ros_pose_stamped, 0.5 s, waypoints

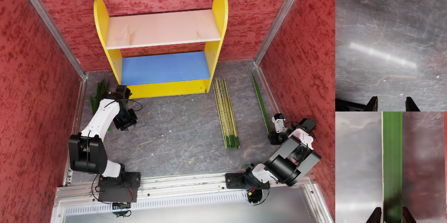R 214 -463 36, 41 1 -91, 5 -100 1, 21. L 232 257 114, -4 -11 -99, 49 -87 8, 30. Camera -150 47 968, 48 3 -88, 1 -100 -2
right_pose: {position: {x: 0.2137, y: -0.4635, z: 0.0364}, orientation: {x: 0.978, y: 0.026, z: 0.207, w: 0.000}}
right_gripper: {position: 0.0205}
left_pose: {position: {x: 0.2323, y: 0.2572, z: 0.1138}, orientation: {x: 0.966, y: 0.251, z: -0.034, w: 0.048}}
left_gripper: {position: 0.0296}

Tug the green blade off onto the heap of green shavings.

right_pose: {position: {x: 0.2360, y: -0.3514, z: 0.1248}, orientation: {x: 0.873, y: -0.084, z: 0.454, w: 0.159}}
right_gripper: {position: 0.0000}
left_pose: {position: {x: 0.2120, y: 0.2231, z: 0.1284}, orientation: {x: 0.945, y: 0.322, z: -0.047, w: 0.030}}
left_gripper: {position: 0.0300}
